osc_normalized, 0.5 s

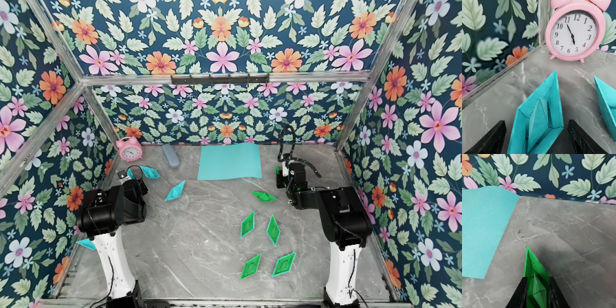R 532 -215 62, 86 14 -50, 16 -99 0, 21. L 487 475 30, 77 54 -35, 57 -82 0, 66. Camera -85 -24 910, 65 4 -76, 2 -100 -3

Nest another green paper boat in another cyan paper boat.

[0.000, -0.006, -0.060, 0.000, 0.000, 0.000, 0.55, 0.000, 0.000, 0.000, 0.000, 0.000, 0.000, -0.41]
